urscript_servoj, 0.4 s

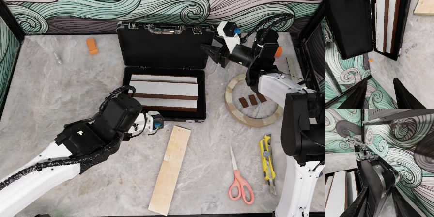R joints 3 129 86 33 -52 -17, 570 -138 182, 56 82 -10, 82 -54 17, 46. L joints -42 79 59 -30 -28 61, 321 116 191, 74 -4 -67, -67 4 -74, 53. Camera -1 7 840, 45 0 -89, 0 -100 0
servoj([0.0591, 2.2557, 1.4961, 0.5769, -0.9054, -0.3027]) # right
rq_move(130) # right
servoj([-0.7394, 1.3849, 1.0347, -0.5227, -0.4933, 1.0617]) # left
rq_move(110) # left

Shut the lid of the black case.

servoj([0.0783, 2.0501, 1.2262, 0.5853, -0.8927, -0.7747]) # right
rq_move(108) # left
